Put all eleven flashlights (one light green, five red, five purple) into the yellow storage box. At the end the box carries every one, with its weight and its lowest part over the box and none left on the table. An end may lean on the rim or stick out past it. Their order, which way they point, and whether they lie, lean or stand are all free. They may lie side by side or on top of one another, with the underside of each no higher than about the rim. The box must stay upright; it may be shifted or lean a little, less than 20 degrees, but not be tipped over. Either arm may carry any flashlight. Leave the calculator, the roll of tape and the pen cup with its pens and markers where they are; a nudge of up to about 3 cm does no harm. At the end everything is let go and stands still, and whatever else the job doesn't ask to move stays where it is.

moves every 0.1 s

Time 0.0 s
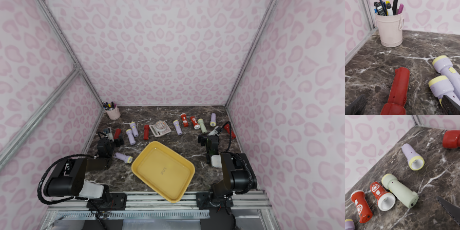C550 R561705377508541591600493494094 L396703370483534592598497520094

R500500503496499501468
R500500505492498501468
R499498510485496502483
R499493513480495503500
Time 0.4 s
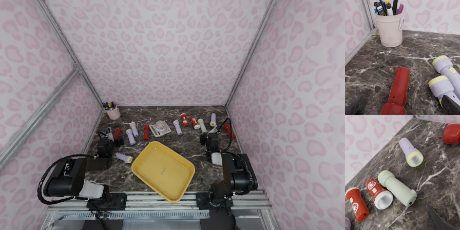C550 R561706378506548587600494496062 L396703370483534592598497520094

R499495511473493503500
R498504505466491502500
R497513498459490502500
R496521493454489501500
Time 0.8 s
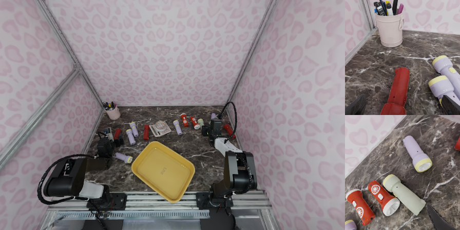C550 R562699388500569573600497503062 L396703370483534592598497520094

R495526489451488500500
R496524485450488500500
R497520483455489499500
R498516480459491499500
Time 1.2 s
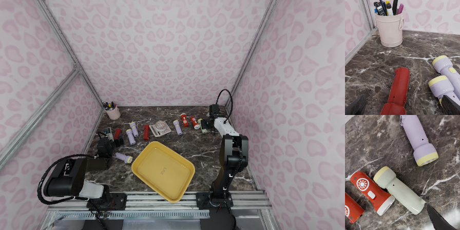C550 R561703394495591541599499513062 L396703370483534592598497520094

R498513484469493499500
R499509492477495500500
R499506498485496500500
R499503504489497500500
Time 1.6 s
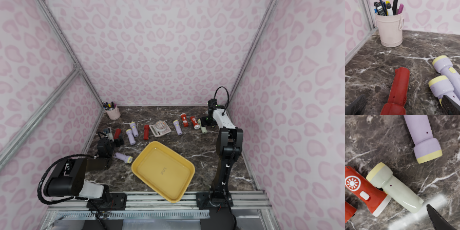C550 R561705396495597524599501517062 L396703370483534592598497520094

R499502502492498500500
R499502500494498500500
R499504494494498500500
R499504494495498500500
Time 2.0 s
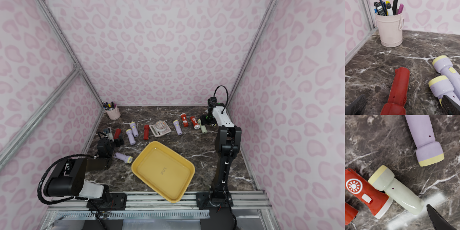C550 R561704398494598521599502517062 L396703370483534592598497520094

R499504495496498500500
R500504496497498500500
R499504496497498500500
R499503497497498500500
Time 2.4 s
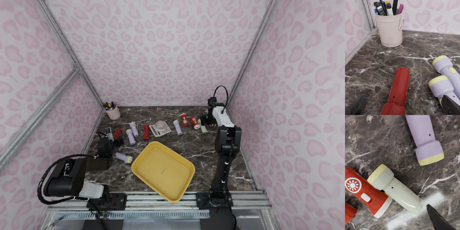C550 R561704397494598520598502518062 L396703370483534592598497520094

R499503497497499500500
R500502498
R500501498
hold
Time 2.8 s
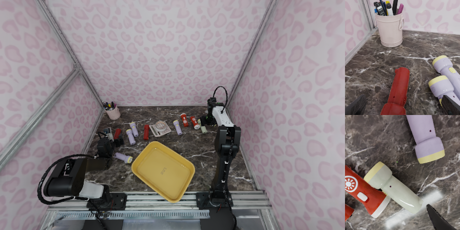C550 R561706396494598517598503518062 L396703370483534592598497520094

hold
hold
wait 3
R499511501501498500500 L500500500496501499468
R499523502501496500500 L500501500493501499468
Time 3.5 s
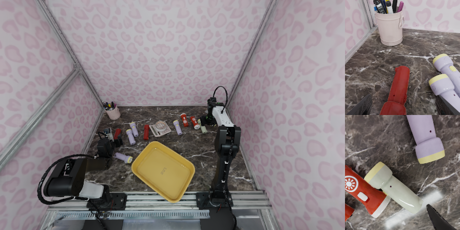C550 R561706397494598517598502519062 L396705370483537591598497520071

R498539504501496500500 L499499501486503498482
R497549506501496500500 L498494503483504497500
R497545508501497500500 L498495502476505496500
R498535509 L500504497469506496500
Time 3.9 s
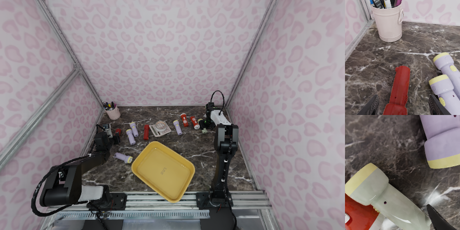C550 R561719397494599515598502522062 L395701373486550586598497518062

R498520509503499501500 L502513491462508496500
R498512507503499501500 L502517486458508496500
R498508503502499501494 L502521482454509496500
R498509500501500501494 L502524478451509496500
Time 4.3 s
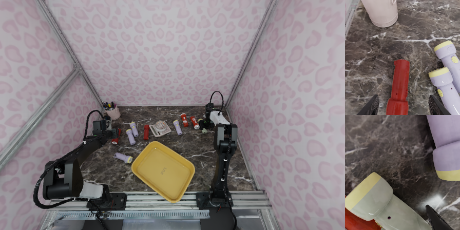C550 R561721400494598518597502522058 L394700375493576565599500512062

R498509498500500501491 L503521475453509497500
R498509497499500500494 L503517473456508497500
R498508497499500500491 L503514472465506498500
R498507497499500500494 L502510473473505498500
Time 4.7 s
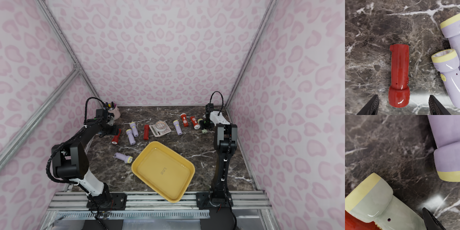C550 R561722399494598519597502522047 L394703374497594535600501505062

R498507497499500500460 L501507475480504499500
R498505498499500500460 L500503482484503499500
R499490499500500500464 L494503490490502499500
R498476499500500500464 L488504495493501500500
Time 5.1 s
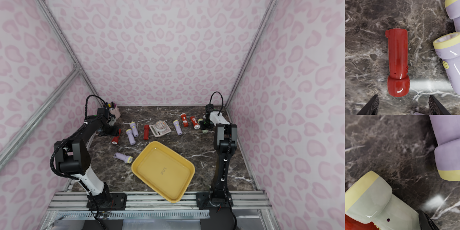C550 R561722399494598518597502522037 L394704370499597522600501502062

R496454495500491499464 L487505496495500500500
R494432491501482498490 L489503498496500500500
R487424483504467496490 L494500499
R481422472506456495490 L497498499
